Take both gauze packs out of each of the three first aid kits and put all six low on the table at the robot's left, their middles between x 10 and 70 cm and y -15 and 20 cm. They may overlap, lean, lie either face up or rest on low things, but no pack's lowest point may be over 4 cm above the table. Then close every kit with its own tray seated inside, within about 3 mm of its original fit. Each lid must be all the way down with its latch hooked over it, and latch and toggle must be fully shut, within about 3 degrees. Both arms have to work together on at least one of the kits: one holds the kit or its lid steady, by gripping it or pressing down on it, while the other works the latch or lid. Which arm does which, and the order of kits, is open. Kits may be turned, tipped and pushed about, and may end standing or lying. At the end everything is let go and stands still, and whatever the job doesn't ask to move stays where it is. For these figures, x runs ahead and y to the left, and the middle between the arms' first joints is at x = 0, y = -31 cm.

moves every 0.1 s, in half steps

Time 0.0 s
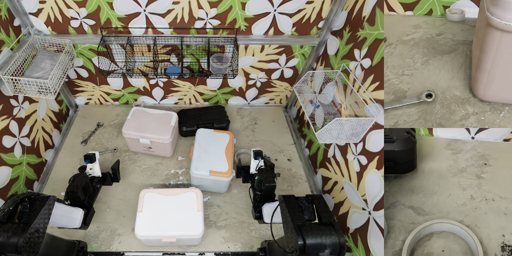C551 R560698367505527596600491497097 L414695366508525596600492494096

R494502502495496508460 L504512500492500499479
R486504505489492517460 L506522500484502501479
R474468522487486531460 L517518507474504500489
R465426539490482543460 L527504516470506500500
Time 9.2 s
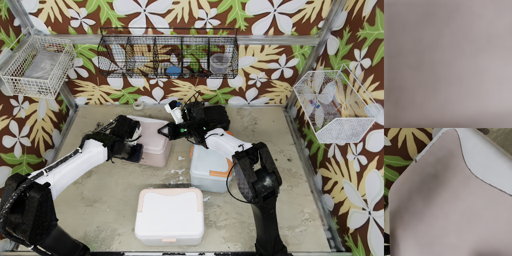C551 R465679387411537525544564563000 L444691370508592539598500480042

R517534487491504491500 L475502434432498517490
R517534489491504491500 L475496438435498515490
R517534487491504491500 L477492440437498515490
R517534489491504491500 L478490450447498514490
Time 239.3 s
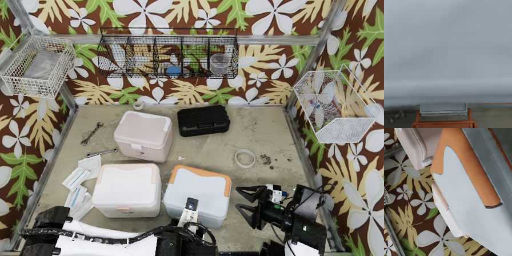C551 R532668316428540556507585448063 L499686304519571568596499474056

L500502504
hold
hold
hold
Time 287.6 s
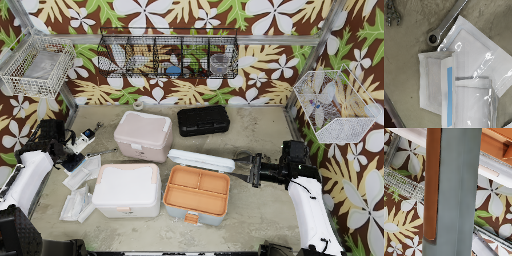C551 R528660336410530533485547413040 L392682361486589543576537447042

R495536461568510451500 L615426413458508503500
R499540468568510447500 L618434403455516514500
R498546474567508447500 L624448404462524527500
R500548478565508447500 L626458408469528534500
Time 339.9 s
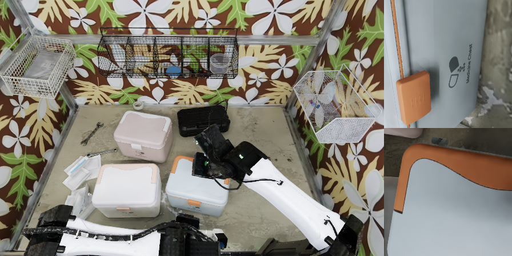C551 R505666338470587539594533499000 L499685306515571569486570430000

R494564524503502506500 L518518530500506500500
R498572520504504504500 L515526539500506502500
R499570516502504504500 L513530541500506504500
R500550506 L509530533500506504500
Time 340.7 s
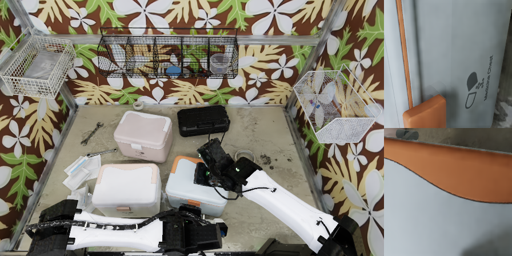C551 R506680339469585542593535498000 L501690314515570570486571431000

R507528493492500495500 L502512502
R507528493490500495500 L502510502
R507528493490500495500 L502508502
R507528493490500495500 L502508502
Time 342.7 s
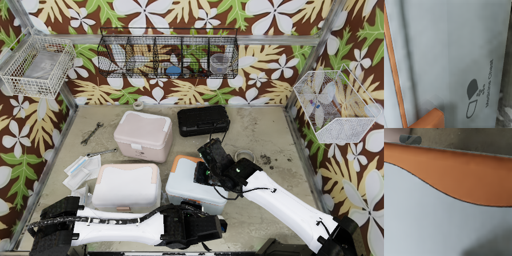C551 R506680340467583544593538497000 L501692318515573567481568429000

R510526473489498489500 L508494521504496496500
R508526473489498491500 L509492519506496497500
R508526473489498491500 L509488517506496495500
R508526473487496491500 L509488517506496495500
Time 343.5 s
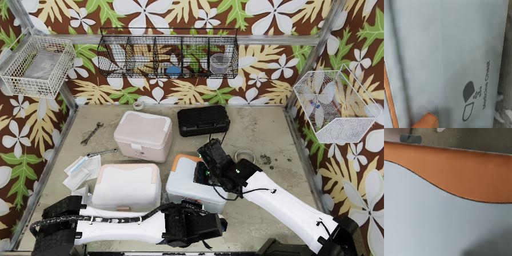C551 R506680340468583546593537497000 L501693319514573567482568429000

R508524473487496491500 L507486513506498495500
R508524473487496493500 L505486508504498496500
R508524473487496493500 L505486506504498496500
R506524472485496493500 L506488504
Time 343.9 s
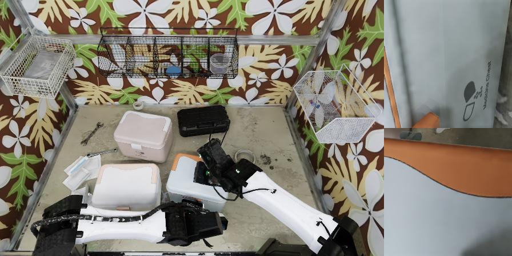C551 R506680341469583546593537497000 L502693319514573567482568429000

R506524472487496493500 L504488504
R508524473487496493500 L504488504
R508524473487496493500 L504490504
R508524473487496493500 L502492502
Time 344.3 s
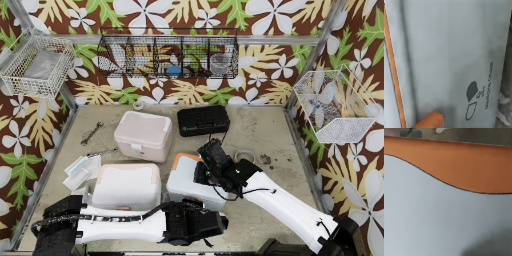C551 R506680340469583546593537497000 L502692320515572567483569430000

R506524472487496493500 L500494502
R506524472487496493500 L500496502
R508524473487496493500 L500496502
R508524473487496493500 L500496502
R508524473487496493500 L500496502
R508524475487496493500 L500496500
R508524475487496493500 L500496500
R508524475487496493500
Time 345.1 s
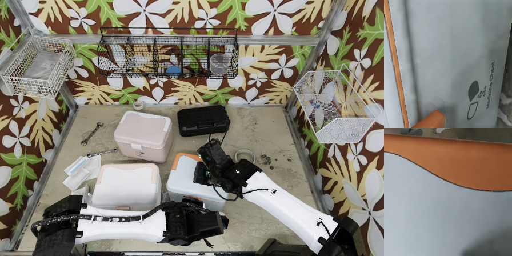C551 R506680340469583546593537497000 L502692320515572568483570430000

R508524475487496493500
R508524475487496493500 L498498498
R508524475487496493500 L496498498
R508524477487496493500 L493494491
R508524479485496493500 L489492485500498502500
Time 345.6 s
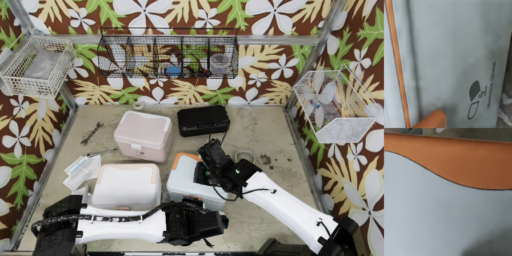C551 R506680340469583546593537497000 L502691320515571569484570431000

R510522481485496493500 L484486473
R511522483483496491500 L479482460
R511508485483496491500 L474484444494500503500
R513496485481496488500 L471490431489502507500
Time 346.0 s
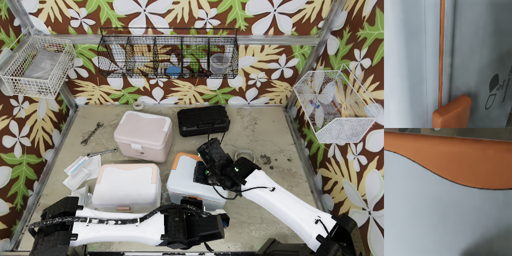C551 R506680340470585544594535496000 L502685320515565574491576435000

R511466485483496491500 L474502428485506511500
R511438489487496493500 L475516432481508514500
R504412500498498498500 L474526446481508516500
R492388519511500507500 L474530456481508516500
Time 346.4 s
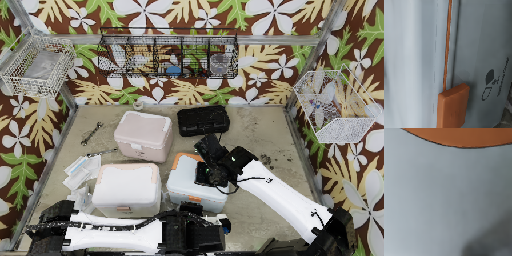C551 R509678334477593529596526493000 L502682315516564576493577437000

R481390537523500514500 L473532460481508516500
R478404544529500518500 L475532460478510518500
R478430542527500516500 L475534460478510518500
R478438542527500516500 L475534460478510518500
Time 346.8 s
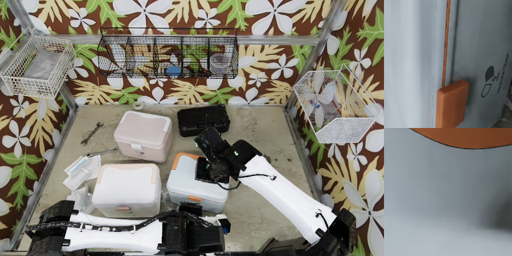C551 R509672334478593528596525493000 L502682315515564575492577437000

R478436544527500516500 L479532462479510514500
R476434546529500518500 L483530468481508512500
R476434546529500518500 L486528477483506511500
R476434548531500519500 L489528485487504509500
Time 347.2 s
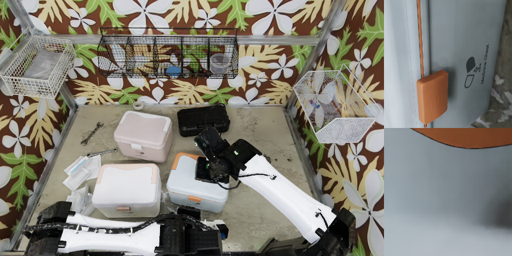C551 R508671335477593529596526493000 L500684311515569571487573433000

R476440544529500518500 L493522489492502505500
R481454537523500514500 L498514494
R488466525517502509500 L502506498
R494476520513502507500
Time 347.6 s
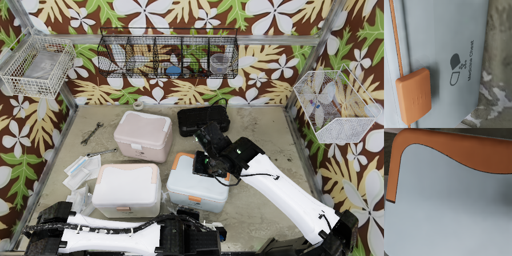C551 R506666338472589536595532497000 L499686310514571569485570430000

R497486512508502505500
R500494506
hold
hold
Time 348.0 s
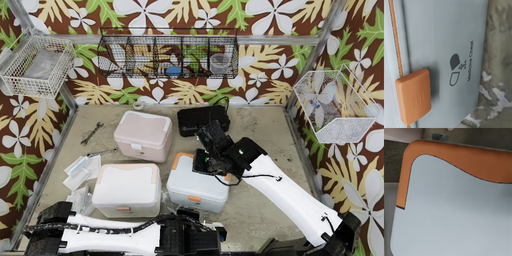C551 R505664340470587539594534497000 L499686310514571569485570430000

hold
hold
R500504498
hold
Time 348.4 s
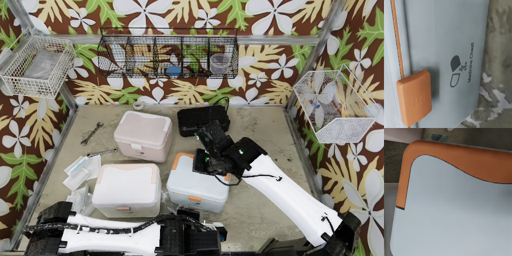C551 R505664340470587539594534497000 L499686310514571569485570430000

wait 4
L482500499500496502500
L464500495500490502500
L421500488500482504500
L383494482500478504500
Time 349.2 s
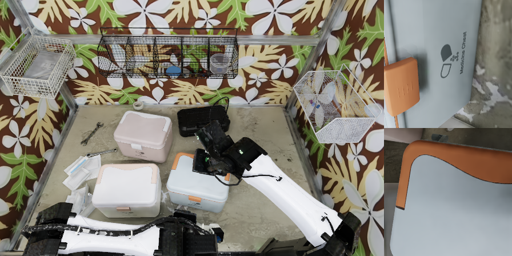C551 R505664340470587539594534497000 L494688309510572569488570429000

L349484478502474502500
L335476479504472500500
L329480478504474500500
L325486480504474502500
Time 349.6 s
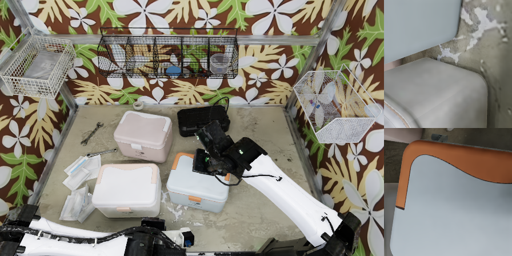C551 R505664340470587539594534497000 L470687304504571570495570429000

L331490484504478502500
L337490487504482502500
L368492491502488502500
L394494493500490502500
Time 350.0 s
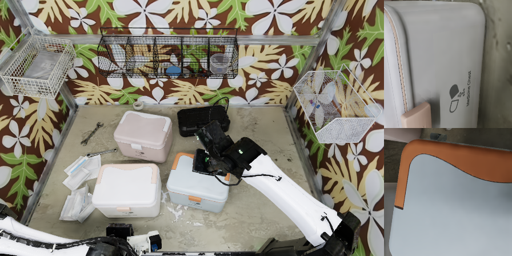C551 R505664340470587539594533497000 L449686301503570571501571430000

L434498499498492504500
L458502499498496506500
L472502502497496508500
L478502500497498508500
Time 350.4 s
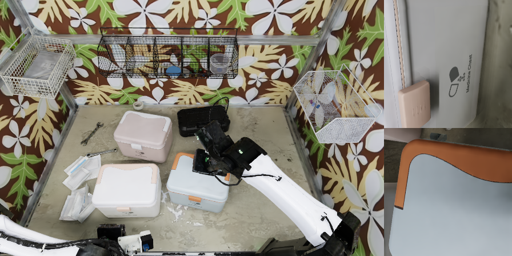C551 R505664340470587539594533497000 L445685300503570571503571430000

L478500500497498508500
L478500500497498508500
L482500501497498508500
L488500501500500506500
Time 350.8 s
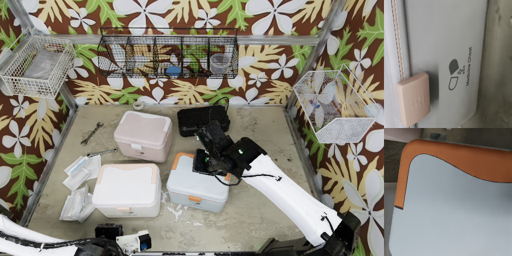C551 R505664340470587539594533497000 L443685300501571571502571429000

L494500500
hold
hold
hold
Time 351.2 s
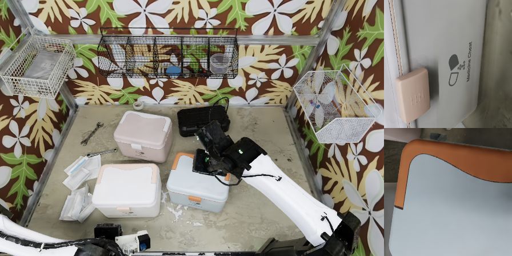C551 R505664340470587539594533497000 L442685300499571571501571429000

hold
L506494504496502502500
L507488509492506505500
L518468528482506501500
L533444543475506492500
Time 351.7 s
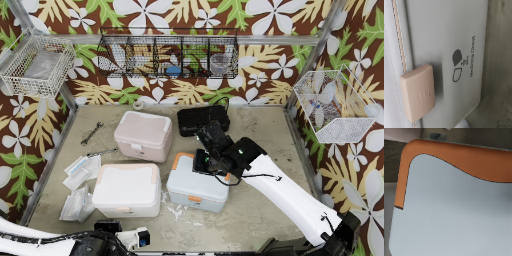C551 R505664340470587539594533497000 L442684303496574567501567426000

L544428572477506482500
L553424591482512478500
L548442620493516485500
L551454643501522490500
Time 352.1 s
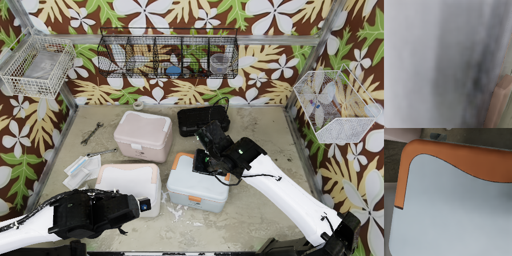C551 R505664340470587539594533497000 L442674319496581559513559420000

L549464665510532495500
L551462681518542495500
L549460687529552492500
L547454690537558491500
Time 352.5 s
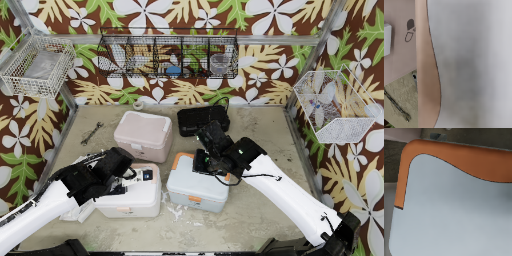C551 R505664340470587539594533497000 L441675343498581559506559419000

L538476670535560495500
L530502649530558500500
L522518604520544502500
L513530567512530503500
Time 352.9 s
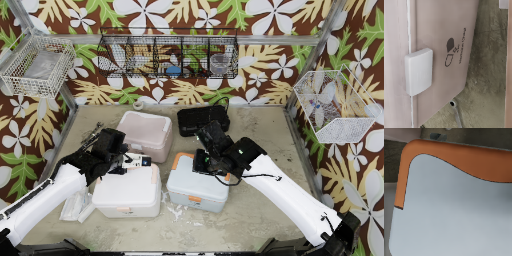C551 R505664340470587539594533497000 L440680361507578562490562422000

L515512541510520499500
L517494534512514495500
L518484530513510493500
L516484527513508493500
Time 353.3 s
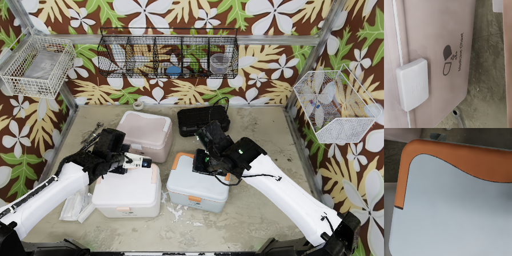C551 R505664340470587539594533497000 L440682363510578561485562423000

L512486525510506495500
L510486525510506495500
L508488521510504495500
L509488517508504497500
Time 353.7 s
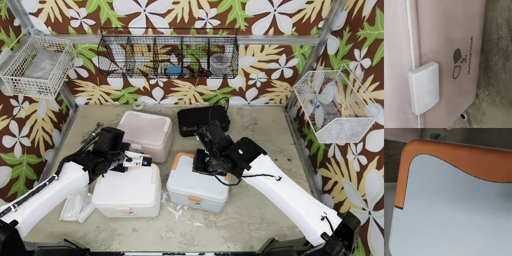C551 R505664340470587539594533497000 L441681365512576564485565425000

L505492508506502498500
L504496504
hold
hold
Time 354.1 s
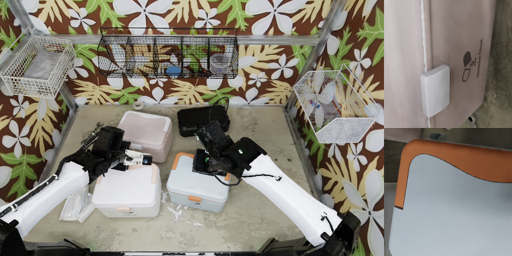C551 R505664340470587539594533497000 L442680366513575565485567427000

hold
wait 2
R485498511504490502500 L500510494490502499500
R470494522508478505500 L501516490480506500500
R440492551513458507500 L504518494468508499500
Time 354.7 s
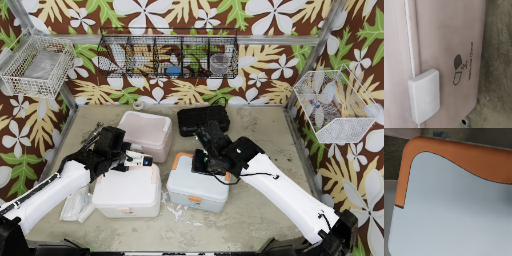C551 R504666340469588537594533501000 L442683365514578561483562423000

R413482581521442512500 L506510502460510497500
R391476609533430519500 L507500515462510495500
R380474619540420523500 L507502517462510493500
R378472620548416526500 L507508515470508494500
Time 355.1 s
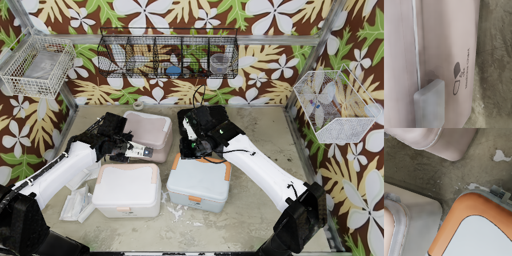C551 R490667357454583533588536531000 L443684371516587547483549415000

R374466622556414529500 L507514515478506494500
R374462622566412531500 L507520509488504497500
R376460622573412534500 L505522508494502498500
R382462619581416535500 L503520506
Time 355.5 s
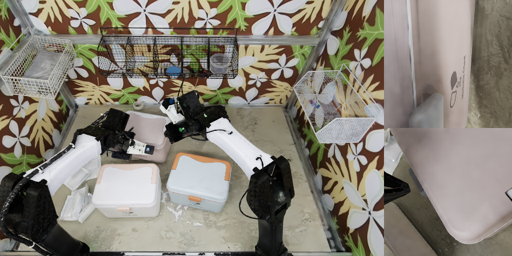C551 R472668377433568529563533570000 L443688373517589541482544412000

R388464615587420535500 L503522506
R404468599584432531500 L500522500496502498500
R417470586578442528500 L500520496494502500500
R443472560556460523500 L500512496
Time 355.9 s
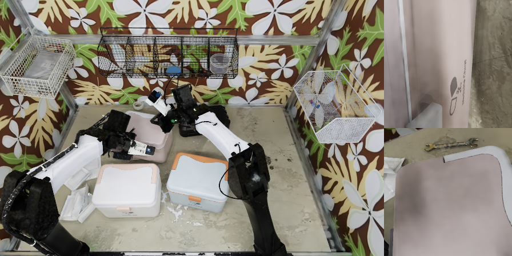C551 R459669393417549526536512593000 L444690373518589541482544412000

R463476539539474517500 L498508496
R480476518523484512500 L498506496
R489476509517488509500 L498506494
R493480507511492507500 L498506494
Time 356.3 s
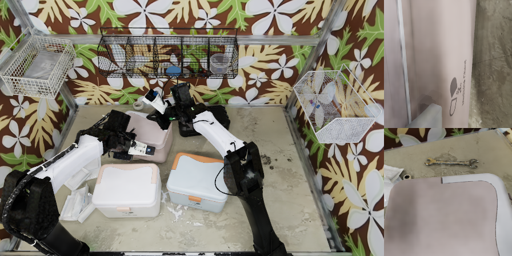C551 R456668396413543525529503596000 L444690374518589541482544412000

R493484507509494507500 L498506494
R495488508508494505500 L498506494
R496490506508496505500 L498506496
R498494506506496504500 L498504496
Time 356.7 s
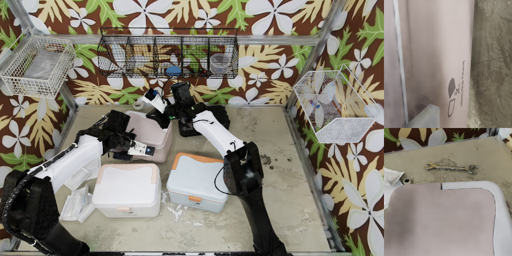C551 R455666397412541525527501596000 L444691373518590540482544412000

R498498502 L500504496
L500502496
hold
R500506500
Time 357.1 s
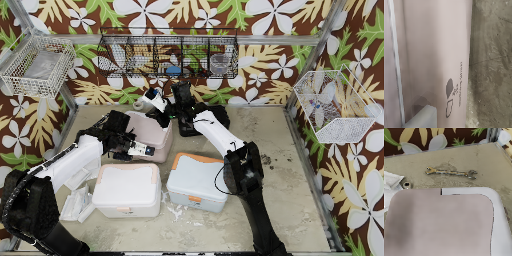C551 R455665397411539524526500596000 L443691373518590540482543412000

R500506500
R500506500
R502504500
hold
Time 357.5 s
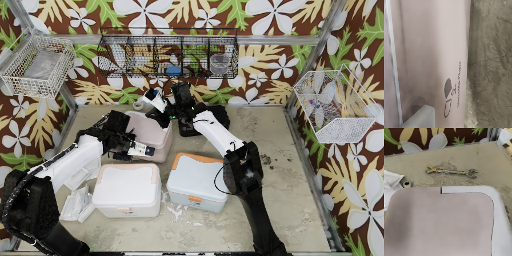C551 R455666397411540524526500596000 L443691373518590539482543411000

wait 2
R500506502502500500500
R500512506506500502500
R500538506506500502500
R502562504
R504568502
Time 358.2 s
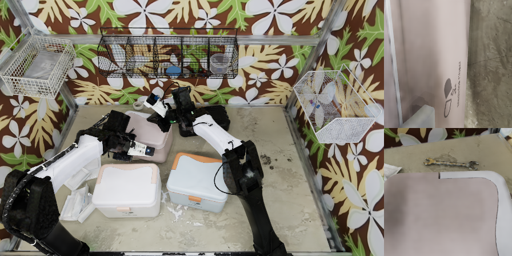C551 R455674397412541524526501596000 L443691373518590539482543411000

R504558500504500502500 L500500502
R504538502 L501500508
R502526500504500502500 L503500516
R504526498 L506498527
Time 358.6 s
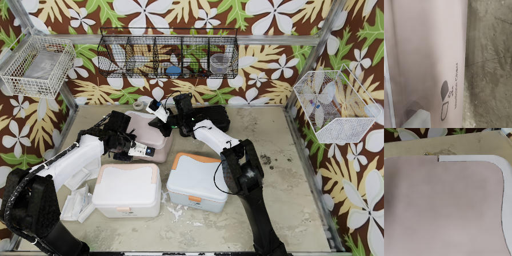C551 R455679397410538524525499597000 L443693373518591538481541411000

R504528494496502496500 L509490537
R505528490494504496500 L509480539
R505528488493504493500 L507478533506500498500
R505528486491504493500 L506476531508500497500
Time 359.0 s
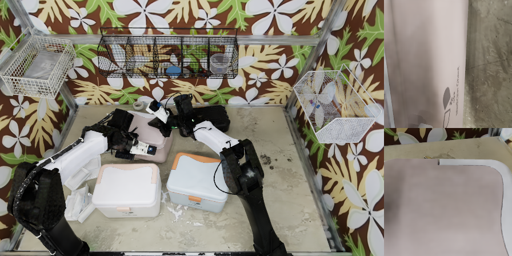C551 R455679398410535524525497597000 L444695375517592534481537409000

R507530485489504491500 L506474531512498495500
R509530485489504491500 L506472531512498495500
R509530485487504491500 L506472531512498495500
R509530485487504491500 L506472531512500495500
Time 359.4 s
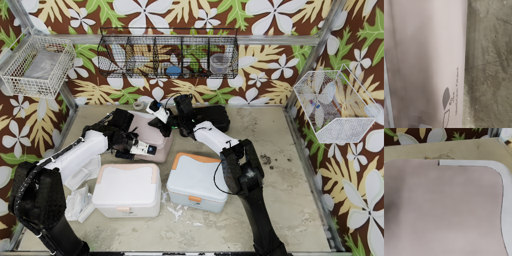C551 R455679398409535524525496597000 L444695375516593534481537409000

R509530485487504491500 L506472531512500495500
R509530485487504491500 L506472531514500495500
R509530487487504491500 L506476527512500495500
R507528491489504491500 L506480525512500497500
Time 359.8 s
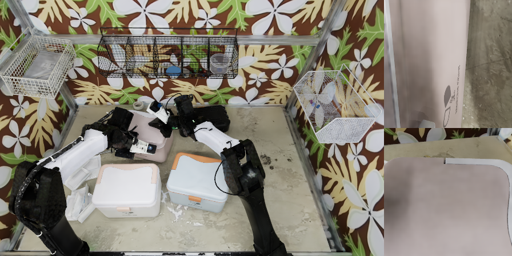C551 R456679397410536525526496597000 L444694376517592535481538409000

R507526493489504493500 L506480523512500497500
R505526492491502493500 L506484521510500497500
R503526492491500493500 L505488516508498497500
R503526492490500495500 L505490514508498499500
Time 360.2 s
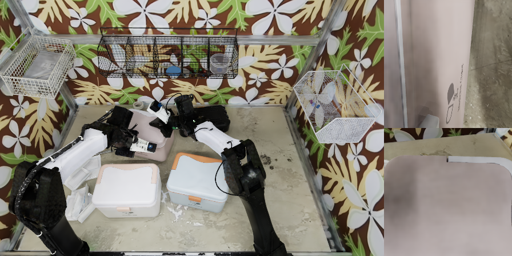C551 R456679398411537527527496596000 L444692377518591537481540410000

R501526492490500495500 L503490512506498498500
R501524492490500495500 L503492508
R499524492490498495500 L502494506
R499524490490498495500 L502494506
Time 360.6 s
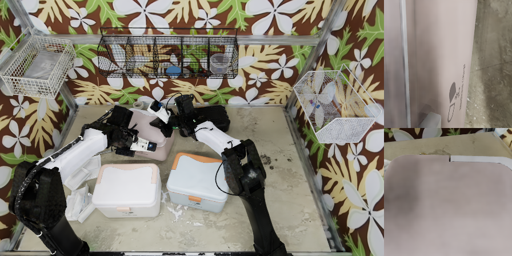C551 R457679398411537527528496596000 L445692378518591538481541411000

R499524490490498495500 L502496504
R499524490492498495500 L500496502
R497524490492498495500
R497524490492498495500
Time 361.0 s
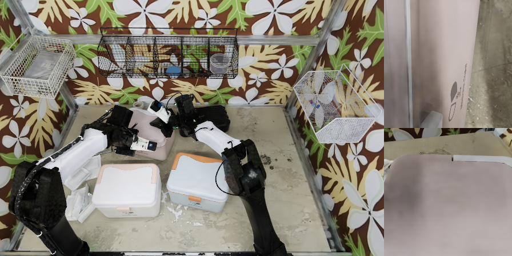C551 R457679398411537527528497596000 L445692378518590539482542411000

R497524490492498497500
R497524492492498497500
R497524492492498495500 L498498498
R499524492492498495500 L497494490
R498526494490498495500 L495490482
R500524494490498495500 L492482473
R502522496488498495500 L489476463498500502500
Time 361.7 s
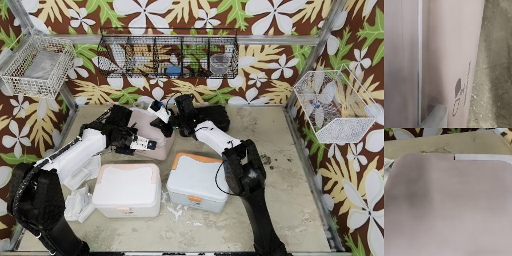C551 R457679397411538526528498596000 L445689379519589542483545412000

R502506496488498495500 L487472461498500502500
R502490496488498495500 L485476459498498504500
R500460498490498495500 L484488455503494506500
R496428504 L480500448507492511500
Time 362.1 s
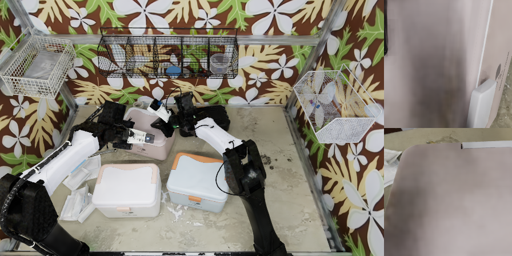C551 R458680395414546522528507596000 L445677381520580556487559421000

R491406511506498504500 L479518434513492511500
R484384521517498511500 L480534428513490513500
R482382527529498516500 L480554426503492514500
R480388528533498519500 L482562430493496515500
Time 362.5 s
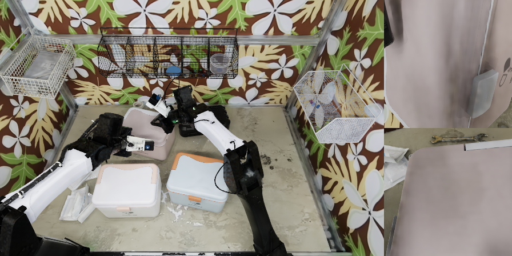C551 R459675394416551519529512595000 L445673376518569571489573432000

R480408526533498519500 L480566444485498515500
R480414526533498519500 L478570450477498514500
R477412530534498521500 L480568454475500514500
R477410530534498521500 L482570452473500514500
